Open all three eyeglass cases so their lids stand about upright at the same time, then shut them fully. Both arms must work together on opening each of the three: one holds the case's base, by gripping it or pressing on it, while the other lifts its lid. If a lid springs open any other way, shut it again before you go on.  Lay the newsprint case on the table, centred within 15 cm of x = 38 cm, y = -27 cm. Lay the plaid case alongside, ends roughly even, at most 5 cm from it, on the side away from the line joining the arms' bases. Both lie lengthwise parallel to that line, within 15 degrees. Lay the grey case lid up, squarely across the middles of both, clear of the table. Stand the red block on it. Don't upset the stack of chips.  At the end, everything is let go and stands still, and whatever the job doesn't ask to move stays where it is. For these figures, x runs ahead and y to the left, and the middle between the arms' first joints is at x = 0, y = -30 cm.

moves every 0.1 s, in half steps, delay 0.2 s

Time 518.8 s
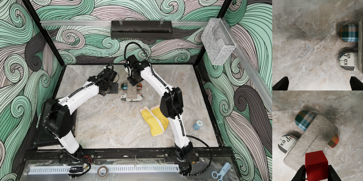C556 R489697404488593534578488561033 L445696388495585552600502506090

R524544491491514488490 L450466507521514499500
R524528498496512492490 L477480507514514498500
R518514503498510496490 L501488508510514497500
R516514502498508496490 L508490509507512498500
R513512502498508496490 L510490507505510496500
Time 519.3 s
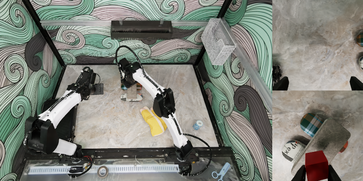C556 R486702403493594532580486558033 L430691387496579561600501504090

R513512502498508496490 L510488507505508496500
R513512502497506498490 L507488508505506496500
R512512501 L507488508505504496500
R508512499 L505488506505504496500
R504512495 L505490504
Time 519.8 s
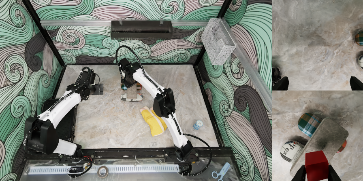C556 R488702403495594533582485556033 L431691387498579562600501501090

R499510494 L503494502
R498504496
hold
R497498498
R497496500
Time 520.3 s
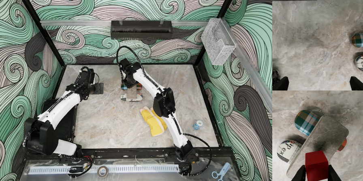C556 R489704403496595531582485556033 L431689388500577564600500500090

R497494500
R497494500
R497494500
R499496502
R499494502
R499494502
R497496500
R497496500
R499496502
R499496502
R499496502
R497496500
R504508505
R510520510
R510528507
R510520507
R506502509505500504490
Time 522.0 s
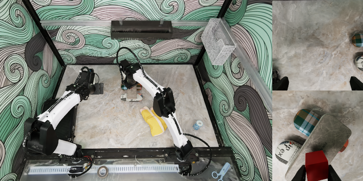C556 R489708403497596529582485556032 L431690388500577564600500500090

R503502510505500504490
R503502510
R503502510
R503502510503500502524
R503502510503500502524
